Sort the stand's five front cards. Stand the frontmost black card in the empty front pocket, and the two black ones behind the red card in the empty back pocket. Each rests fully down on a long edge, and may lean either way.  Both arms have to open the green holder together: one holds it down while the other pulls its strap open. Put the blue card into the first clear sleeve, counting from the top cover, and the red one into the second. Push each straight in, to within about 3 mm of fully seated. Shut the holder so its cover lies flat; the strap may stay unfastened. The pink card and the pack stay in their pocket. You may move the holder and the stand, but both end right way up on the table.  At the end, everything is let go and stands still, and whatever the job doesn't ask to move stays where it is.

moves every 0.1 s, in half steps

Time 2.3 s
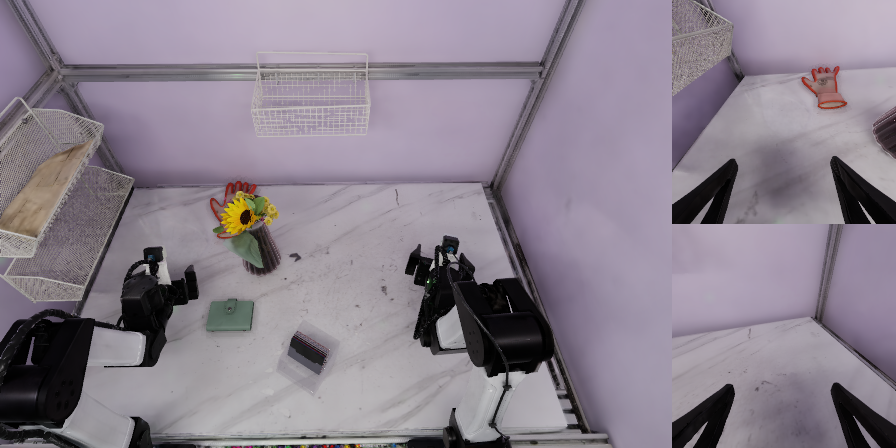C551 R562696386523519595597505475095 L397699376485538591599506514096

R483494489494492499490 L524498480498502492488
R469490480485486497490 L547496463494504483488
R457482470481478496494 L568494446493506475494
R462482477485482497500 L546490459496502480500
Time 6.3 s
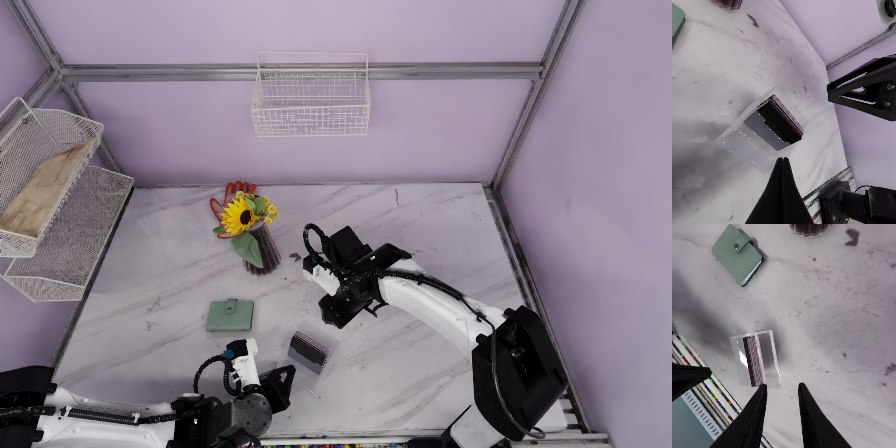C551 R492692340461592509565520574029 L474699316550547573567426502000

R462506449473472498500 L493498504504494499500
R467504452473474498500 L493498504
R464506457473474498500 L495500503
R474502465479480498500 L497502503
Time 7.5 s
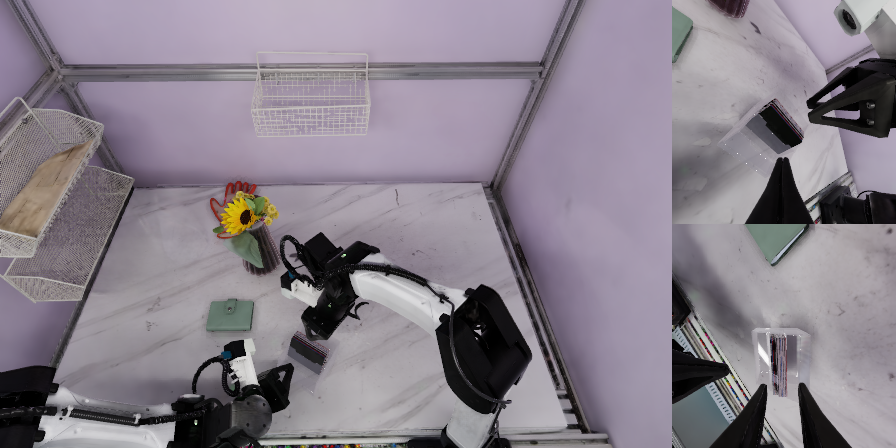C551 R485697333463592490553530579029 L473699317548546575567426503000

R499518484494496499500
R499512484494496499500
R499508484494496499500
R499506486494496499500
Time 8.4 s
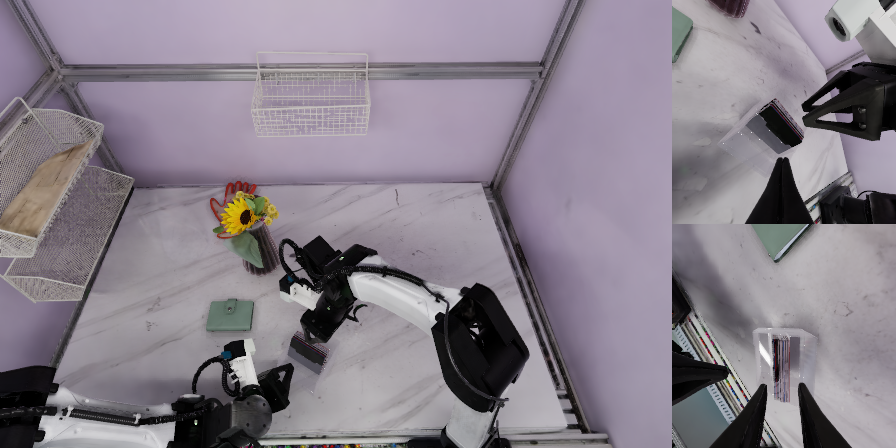C551 R484699332462592488552532579029 L473699317548546575567426503000

R505502493
R503500497
hold
hold
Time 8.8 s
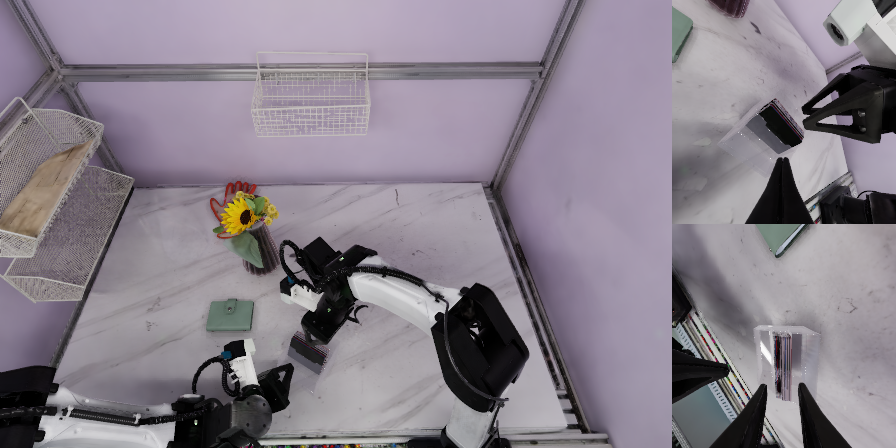C551 R485699331463592487552533579029 L473699317548546575567426503000

hold
hold
R496506501 L509518512500498500500
R494510501 L515534523500496502500
R494512501 L517534521
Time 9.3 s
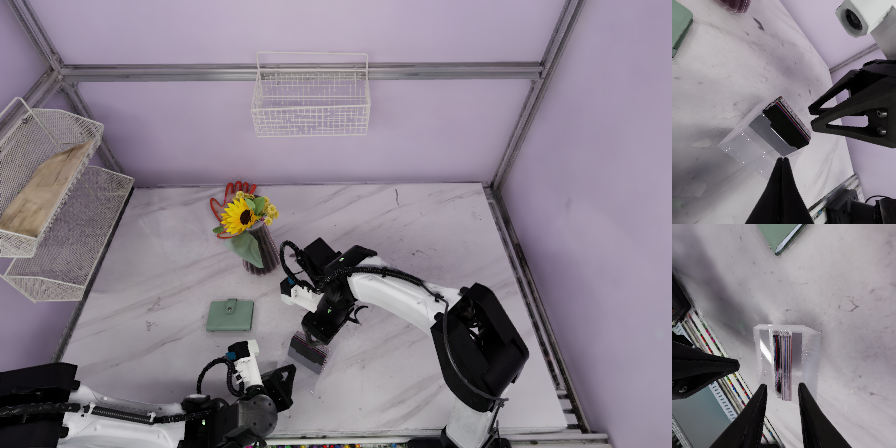C551 R485700331463592486552533579029 L474704318545548575569428504000

R490512502502498500500 L517524521
R488512503 L520514518503498493500
R488510503 L518516517503498493500
R491508506 L513516512
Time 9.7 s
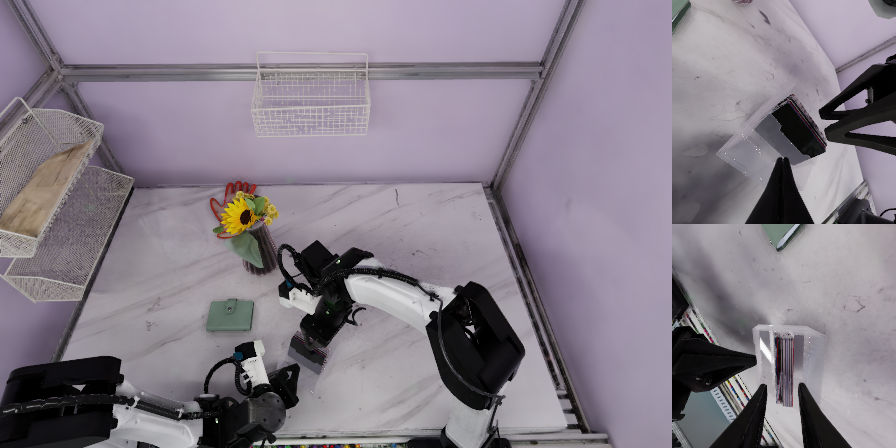C551 R484702330464592485552533579029 L476709320544548576569428505000

R493508506 L510508510503500493500
R493506506 L508506507
R493506506 L505506505
R493504506 L503508505
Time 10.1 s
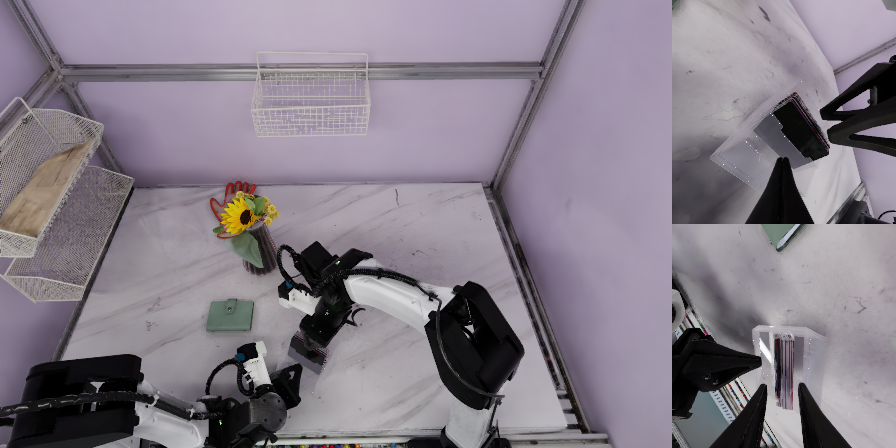C551 R484702331464592485551533579029 L477711321545546576567426505000

R495504505 L501514504
R495504505 L499514504
R495504505 L497516503
R497502505 L494518501500502508500
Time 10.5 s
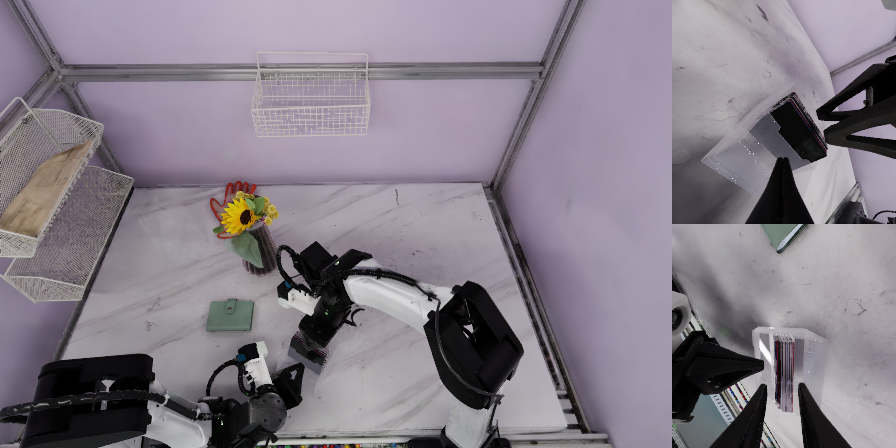C551 R483702331463592486551533580029 L478711321547544577564424505000

R499502504 L492518500500502508500
L492518500498502511500
L492518500498502511500
L490518500499502513500
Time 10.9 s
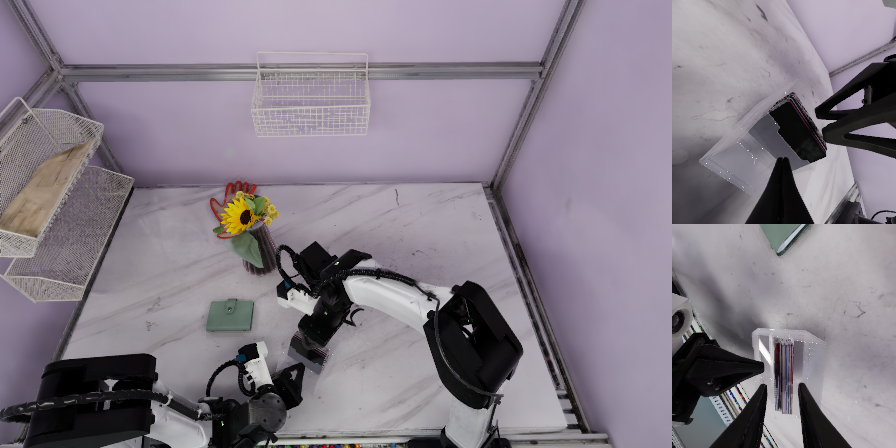C551 R483702331463592486551532580029 L478711322547543577564423505000

L492518500499502513500
L492518500498502511500
L492518500498502511500
L492518500498502511500
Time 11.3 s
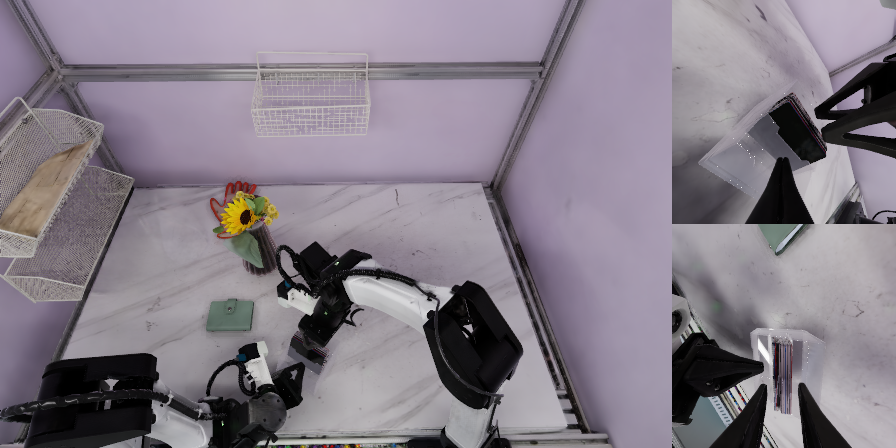C551 R483703331463592487551532580029 L478711322547543577564423504000

L491518498498502511500
L491516498498502509500
L491514498498502509500
L491514498497502507500
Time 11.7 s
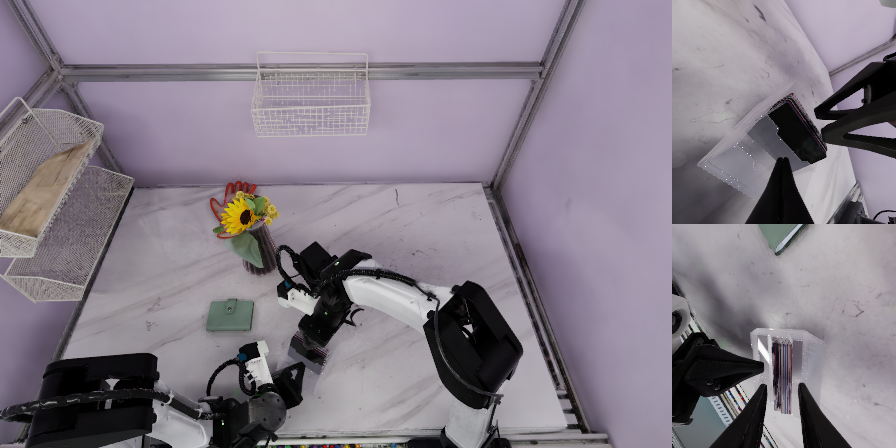C551 R483703331463592487551532580029 L478711322547543577564424503000

L491514498497500507500
L491514496497500507500
L491514496497500507500
L491514496497500507500
L491514498497500507500
L491514496497500507500
L491514498497500507500
L491514498497500507500
R497506497 L491514496497500507500
R497514495 L491514496497500507500
R494518493 L491514498497500507500
R493520495 L491514498497500507500
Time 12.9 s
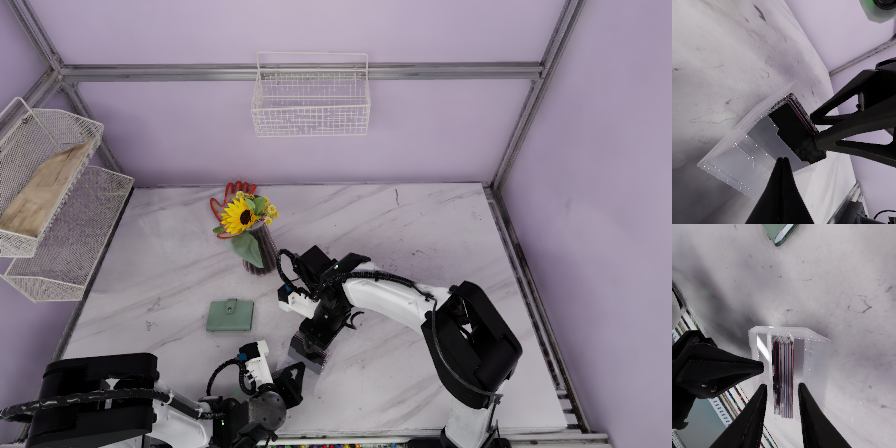C551 R484705330464592486552532579029 L478711322547543577564424503000

R491516498 L491514496497500507500
R490514500 L491514498497500507500
R490514500 L491514498497500507500
R490514500 L491514496497500507500
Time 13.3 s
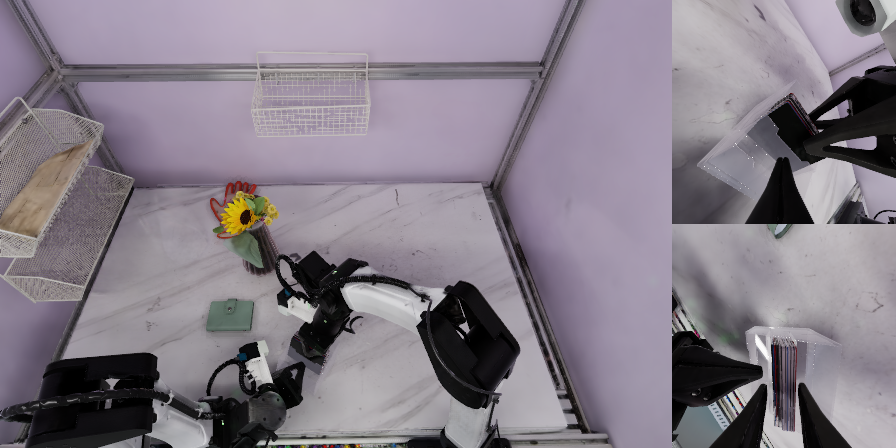C551 R483708329464592486552532579029 L478711322547543577564424503000

R492510502 L491514498497500507500
R493504504 L491514498497500507500
R493500504 L491514498497500507500
R495498503 L491514498497500507500
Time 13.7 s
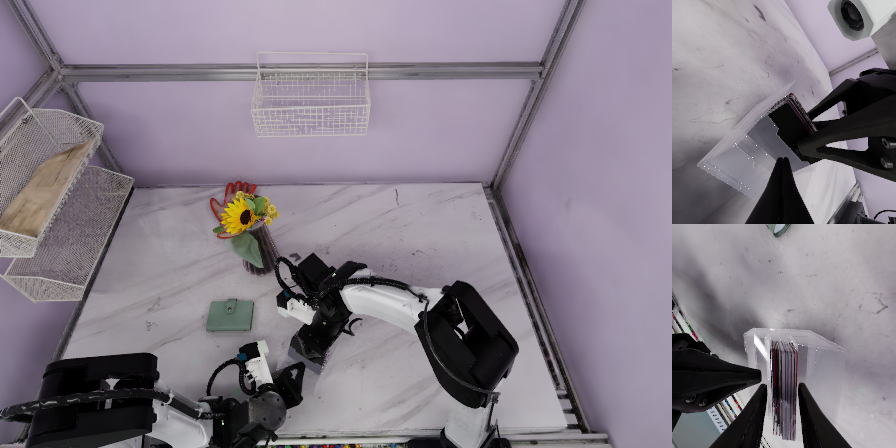C551 R482708329464592486552532579029 L478711322547543577564424503000

R497498503 L491514498497500507500
L491514498497500507500
L491514498497500507500
L491514498497500507500
L491514498497500507500
L491514498497500507500
L491514498497500507500
L491512498497500507500
L491512498497500507500
L489514498497500507500
R501500504 L491514498497500507500
R501502506 L489512498497500507500
R504504509 L491512498497500507500
R504506511 L491512498497500507500
R505506513 L491512498497500507500
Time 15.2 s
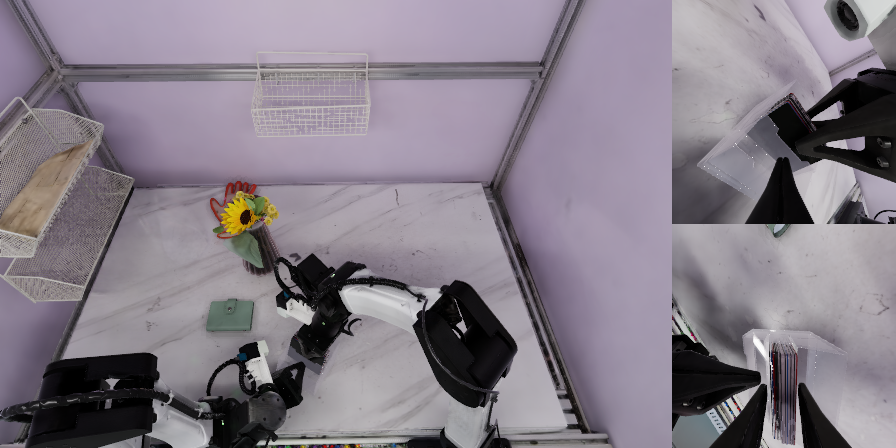C551 R482709329464592486552532579029 L478711322547543577564424503000

R507504515 L489514498497500507500
R505502515 L489512498497500507500
R504500511 L491512498497500507500
R502500510 L491512498497500507500
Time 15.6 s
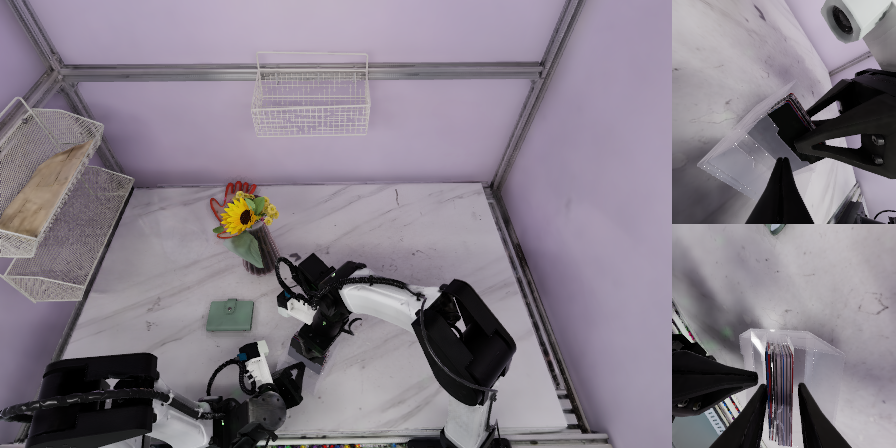C551 R483710329464592486551532580029 L478711322547543577564424503000

R502500510 L491512498497500507500
R502500510 L491514498497500507500
R502500510 L489514498497500507500
R502500510 L491512498497500507500
R502500510 L491512498497500507500
R502500510 L489514498497500507500
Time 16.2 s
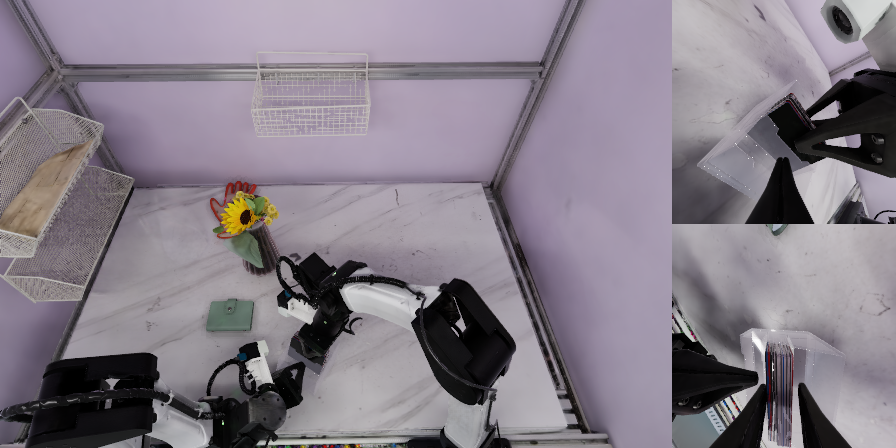C551 R483710329463592485550533580029 L478711322547543577564424503000

R502500510 L489514498497500507500
R502498508 L491512498497500507500
R502498508 L491512498497500507500
R501498506 L489514496497500507500
R501500506 L491514496497500507500
R501498506 L489514496497500507500
R501498506 L489514496497500507500
R501500506 L491512496497500507500
R501498506 L491512496499500506500
R501498506 L491512496497500507500
R501498506 L491512496497500507500
R501500506 L491514496497500507500
R501500504 L491514496497500507500
R499498504 L491514496497500507500
R501498504 L491514496497500507500
R499498504 L491514496497500507500
R501494504 L491514496497500507500
R503488505 L490514494497500507500
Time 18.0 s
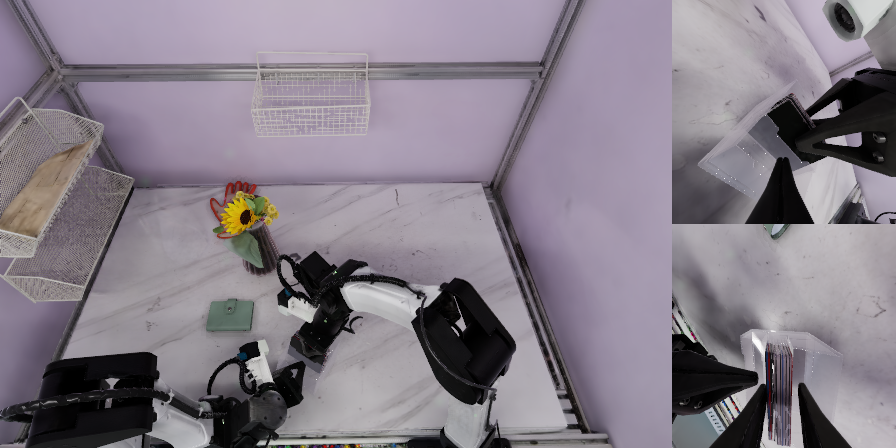C551 R482709330463592485550533580029 L478711322547543577565424504000

R506484507 L490514494497500507500
R508482507 L490514494497500507500
R508480507 L490514494497502507500
R508478507 L490514494497502507500
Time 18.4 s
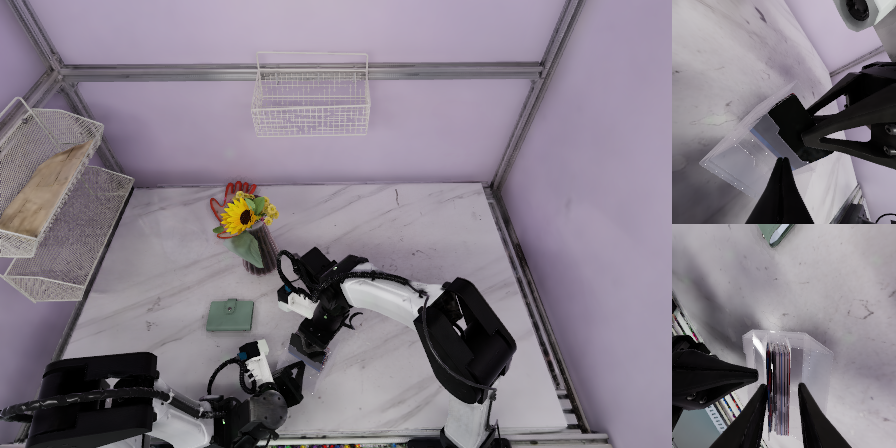C551 R483707332463592486551532580029 L478711323546543577565424504000

R510478506 L490514494497502507500
R509478504 L490514494497502507500
R506482501 L492514491497502507500
R506486499 L492514491497502507500
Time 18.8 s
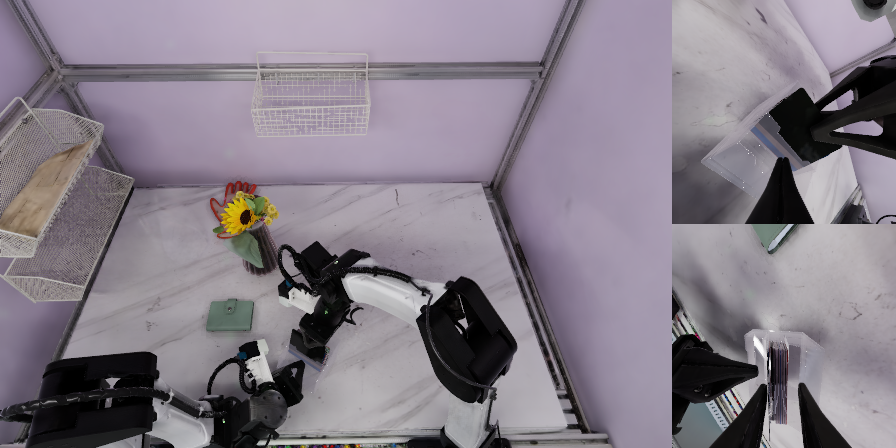C551 R483705333463592486551532580029 L478711323546543578565424504000

R505490497 L492512491497502507500
R505492495 L492514491497502507500
R505492495 L492514491497502507500
R505492495 L492512491497502505500
R505492495 L492512491497502505500
R505492495 L492514491497502507500
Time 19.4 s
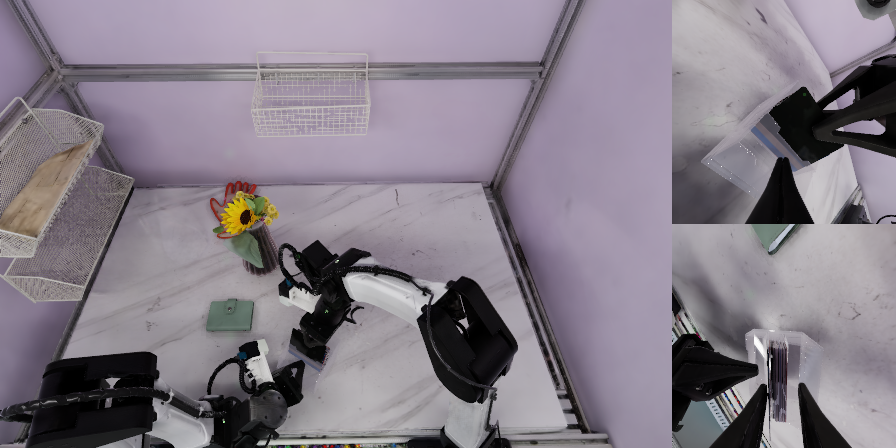C551 R484705333463592486551532580029 L478711323546543578565424504000

R503494495 L492514491497502507500
R503496493 L492512491497502505500
R501500494 L492512491497502505500
R499500494 L492514491497502507500
R499502494 L492514491497502505500
R499502494 L492514491497502505500
R499502494 L492512491497502505500
R499502494 L492512491497502505500
R499502494 L492514491497502507500
R499502494 L492514491497502507500
R499502494 L492514491497502505500
R496500491498498500493 L492512491497502505500
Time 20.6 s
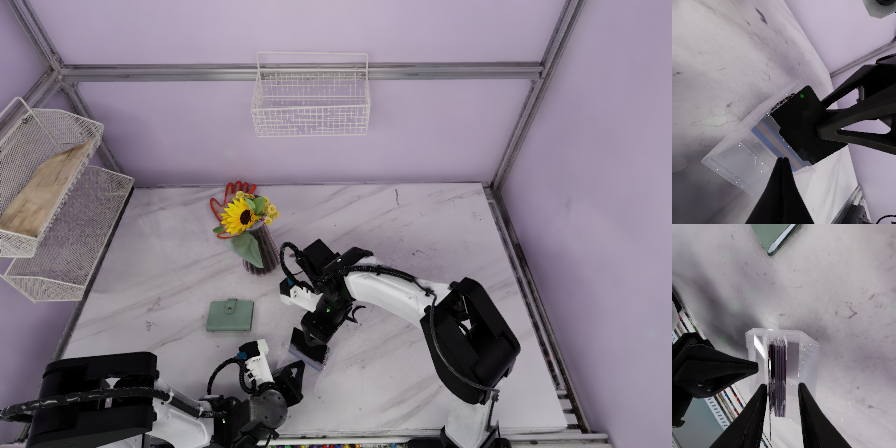C551 R484704333463592486551532580028 L478711323546543578565424504000

R496498489498498500493 L492512491497502505500
R495498487498498500488 L492514491497502507500
R495498487500500498492 L492514491497502505500
R495498487500500498490 L492514491497502505500
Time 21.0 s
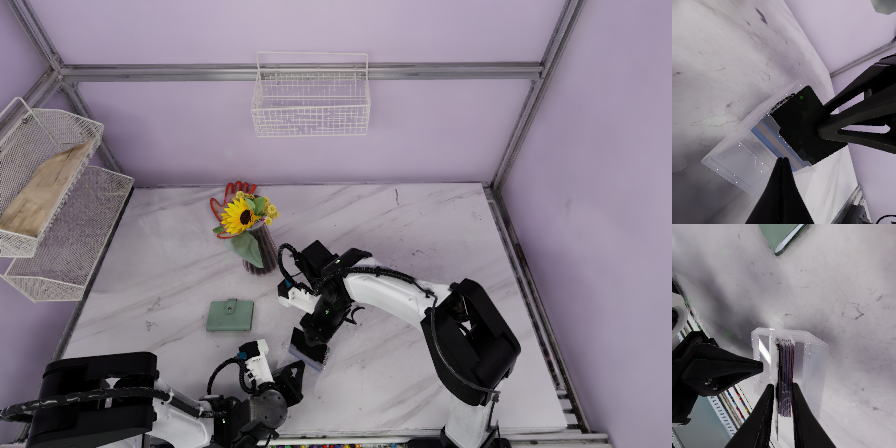C551 R483703332462592486550533580014 L478711323546543578565424504000

R495498487500502498493 L492512491497502505500
R495498485500502498488 L492512491497502505500
R495498487500502498492 L492512491497502505500
R498502492 L492514491497502507500
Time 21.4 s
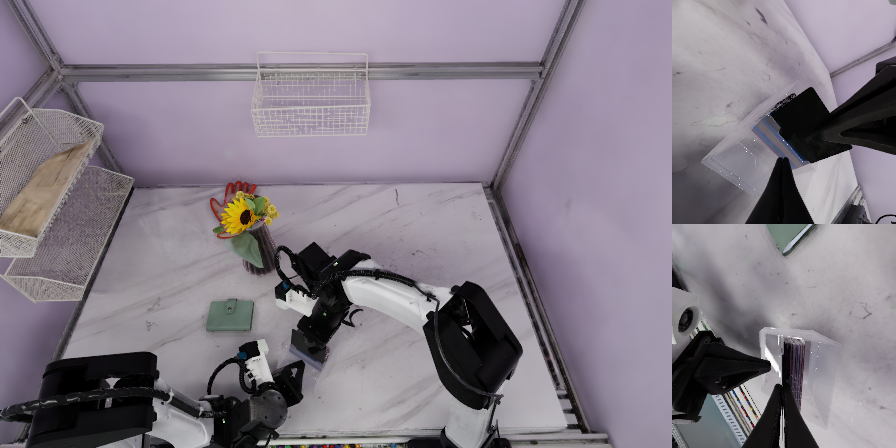C551 R482702330462591485550534580000 L478711323546543578565424504000

R499506496 L492514491497502507500
R500506498 L492514491497502507500
R500506498 L492514491497502505500
R500506498 L492512491497502505500
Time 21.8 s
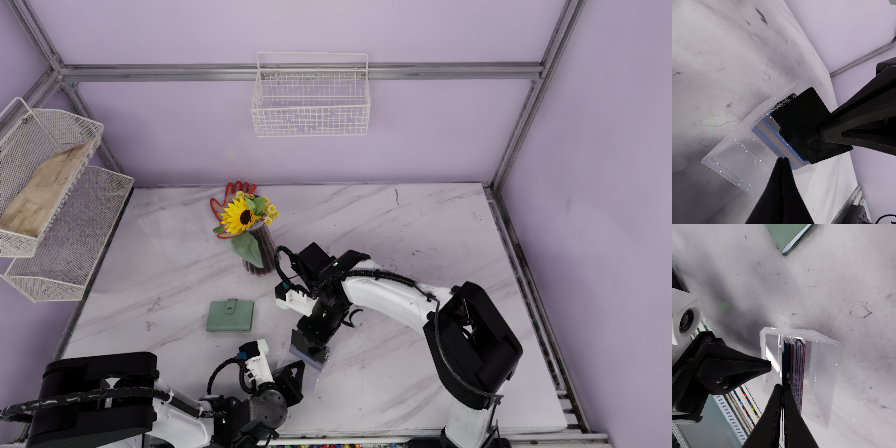C551 R482702330462591485550534579000 L478711323546543578565424504000

R500506498 L492512491497502505500
R502506500 L492514491497502507500
R502506500 L492514491497502507500
R502506500 L492512491497502505500
L492514491497502505500
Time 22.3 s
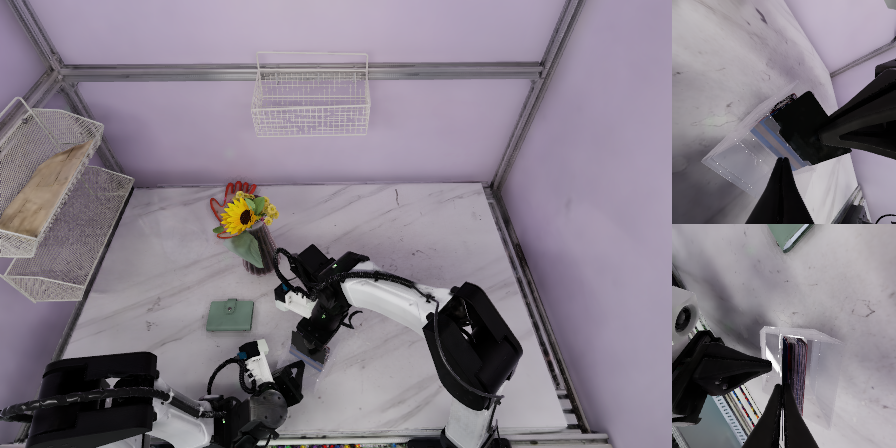C551 R482702329463592485550533580000 L478711323546543578565424504000

L492514491497502507500
L492512491497502505500
L492512491497502505500
L492514491497502505500
L492514491497502507500
L492512491497502505500
L492512491497502505500
L492512491497502505500
R504480509 L492514491497502507500
R508460517 L492514491497502507500
R513442524 L492514491497502507500
R515428530 L492512491497502505500
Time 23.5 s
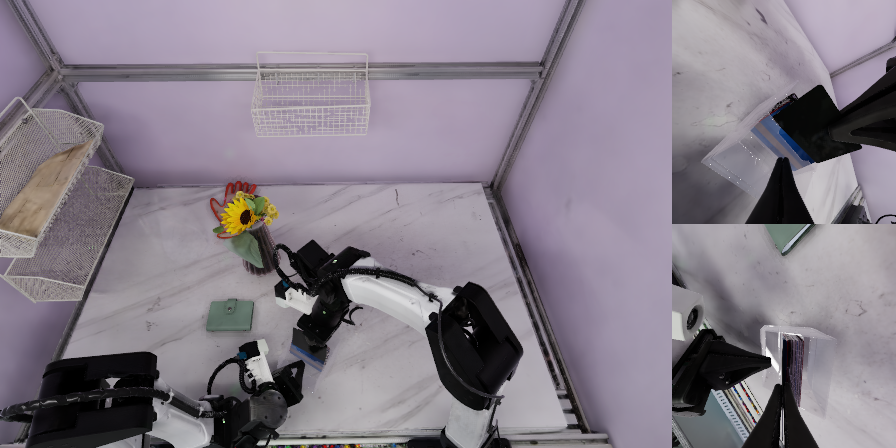C551 R483699331464592486551532580000 L478711323546543578565424504000

R511436524 L492514491497502505500
R510448518 L492514491497502505500
R508464509 L492514491497502505500
R505474505 L492514491497502505500
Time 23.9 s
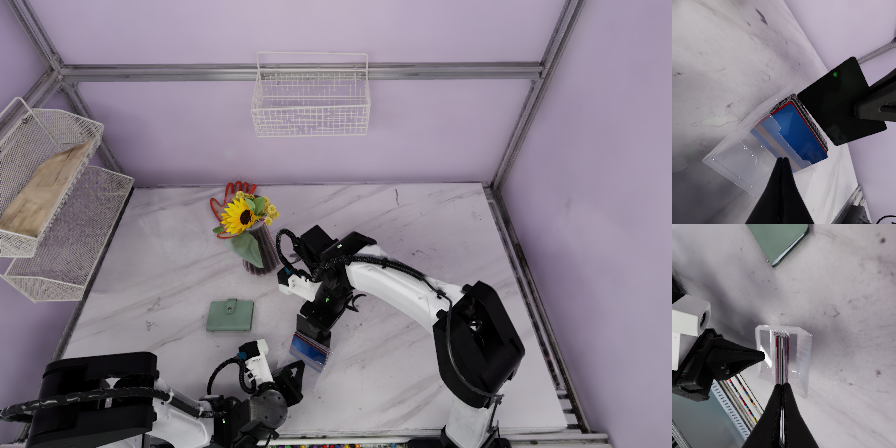C551 R486694336467594490552527581000 L478711323546543578565424504000

R496476493493500506500 L492514491497502505500
R486474485490498510500 L492512491497502505500
R482474481488496513500 L492512493497502505500
R480472482488496513500 L492514493497502505500
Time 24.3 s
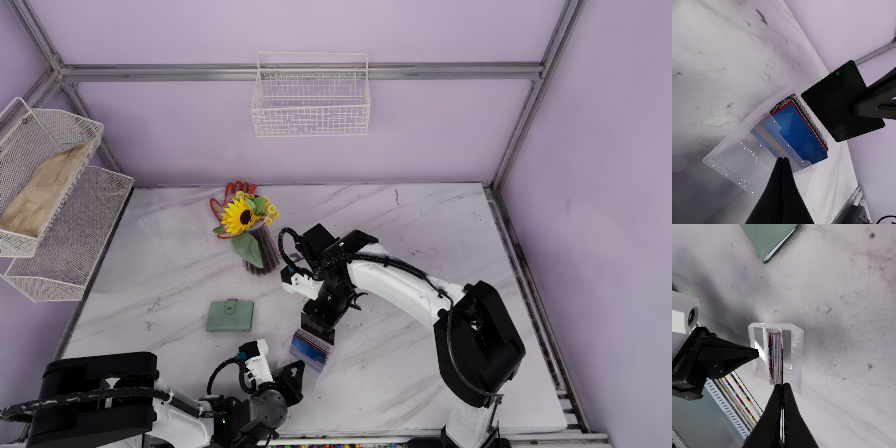C551 R487694336469594491553526581000 L478711323546543578565424504000

R480476482488498513500 L492512491497502505500
R482484483490498512500 L492512491497502505500
R488492484490498508500 L492512491497502505500
R491494488493498506500 L492514493497502505500
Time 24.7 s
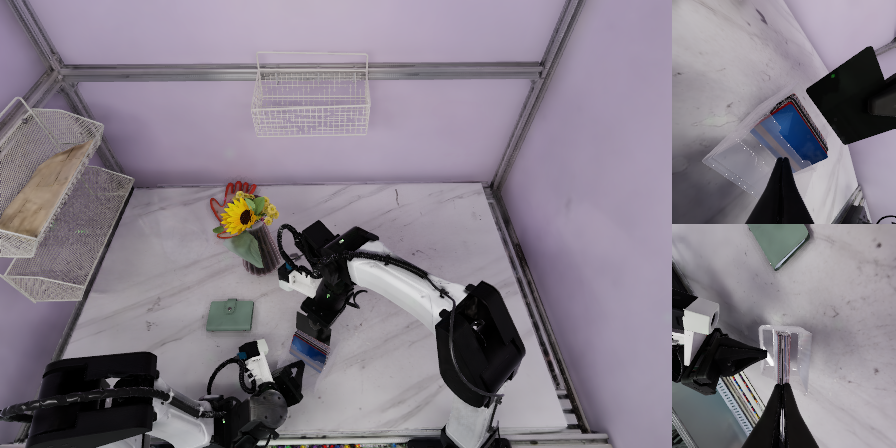C551 R485692335465593487551530580000 L478711323546543578565424504000

R494496493 L492512493497502505500
R496498499 L492512491497502505500
L492512491497502505500
L492512491497502505500
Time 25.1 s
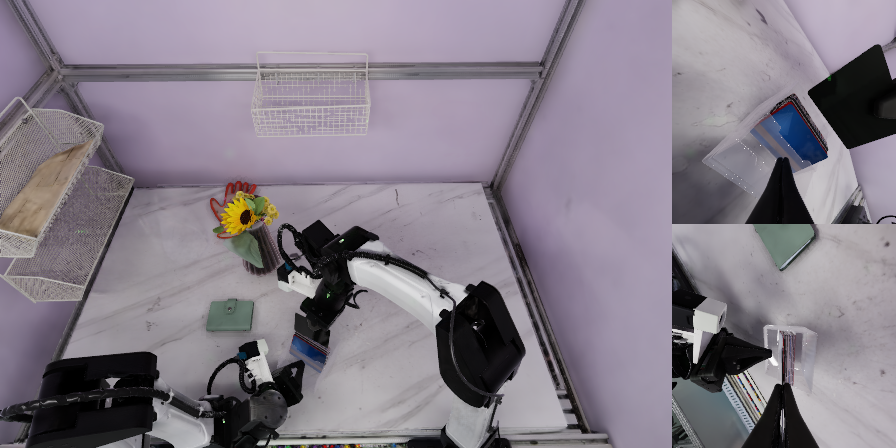C551 R484691334463592486551532580000 L478711323546543578565424504000

L492512493497502505500
L492512493497502505500
L492512491497502505500
L492512491497502505500
L492512491497502505500
L492512493497502505500
L492512493497502505500
R494514483503504505500 L492512491497502505500
R486524464506508509500 L492512491497502505500
R486538456506508509500 L492512491497502505500
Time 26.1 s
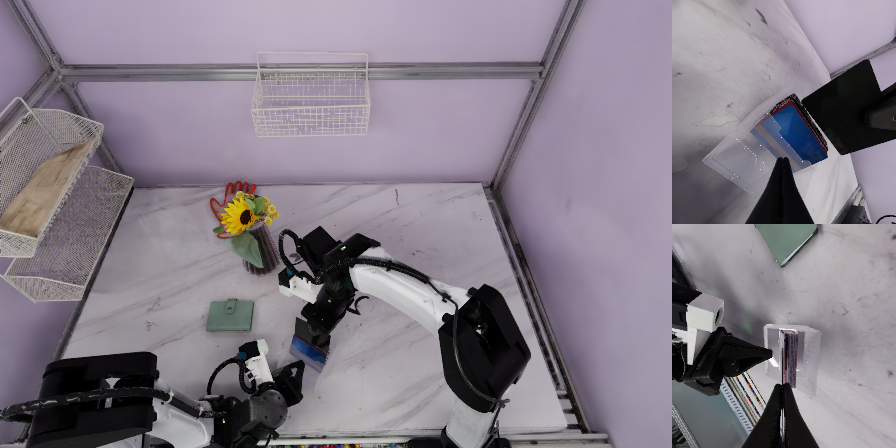C551 R485694331462592486551533580000 L478711323546543578565424504000

R479540461506508509500 L492514493497502505500
R476544483508508509500 L492512493497502505500
R480550492506508507500 L492512491497502505500
R485536497505506505500 L492512491497502505500
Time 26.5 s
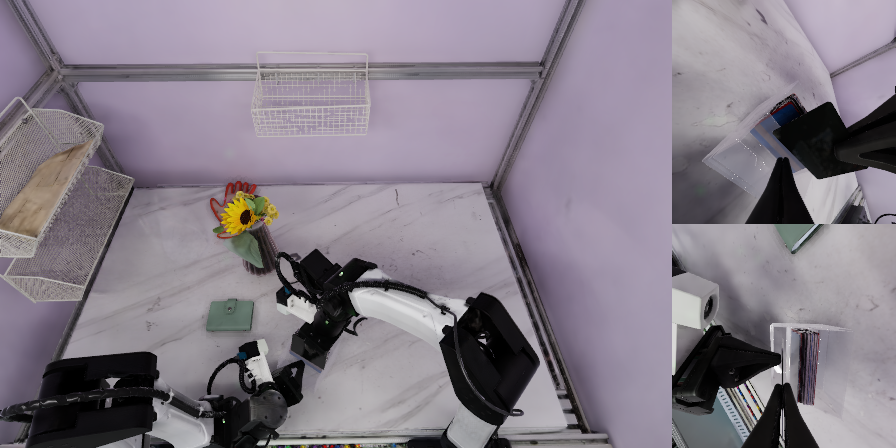C551 R482700326460591488551533579000 L478711323546543578565424504000

R487532499505506503500 L492512491497502505500
R489532498505504503500 L492514493497502505500
R492538493 L492512493497502505500
R496538493 L492512491497502505500
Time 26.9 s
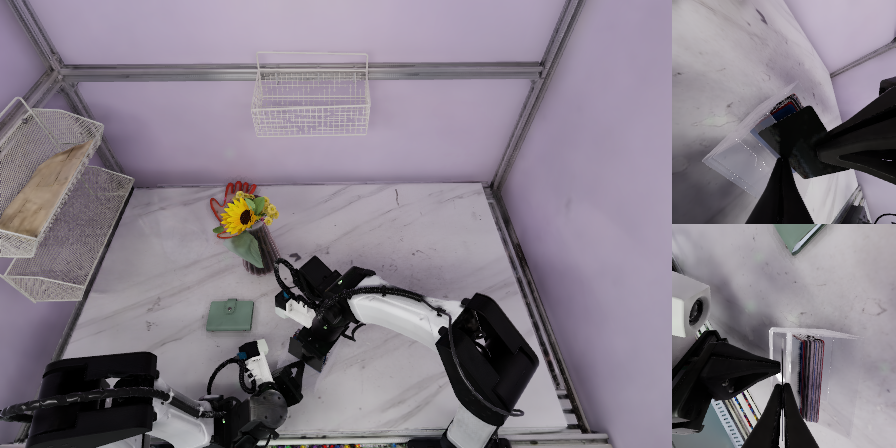C551 R481703326458590490551533580000 L478711323546543578565424504000

R496534493 L492512491497502505500
R497534495 L492514491497502505500
R498536492 L492512493497502505500
R499534494 L492512493497502505500
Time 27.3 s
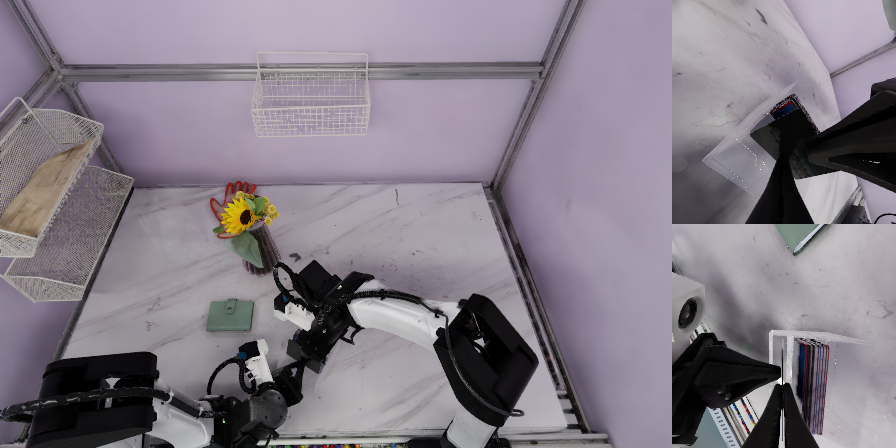C551 R480705325457590491550533580000 L478711323546543578565424504000

R500536492499504494500 L492512491497502505500
R502534491499504494500 L492512491497502505500
R504532491497504495500 L492512491497502505500
R505528493497504495500 L492512493497502505500
